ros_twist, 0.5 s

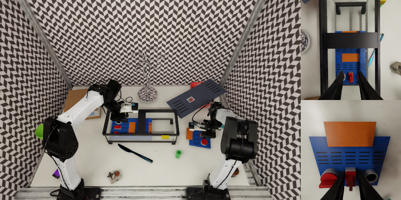R 314 -349 24, 4 13 -99, 98 -18 2, 30. L 345 96 161, 0 -43 -91, -100 2 -1, 30. Camera -119 -37 889, 63 0 -78, 0 -100 -1

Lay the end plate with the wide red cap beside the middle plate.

right_twist: {linear: {x: -0.006, y: 0.002, z: 0.029}, angular: {x: 0.00, y: 0.00, z: 0.00}}
right_gripper: {position: 0.000}
left_twist: {linear: {x: -0.004, y: 0.018, z: 0.010}, angular: {x: 0.01, y: -0.02, z: 0.13}}
left_gripper: {position: 0.030}
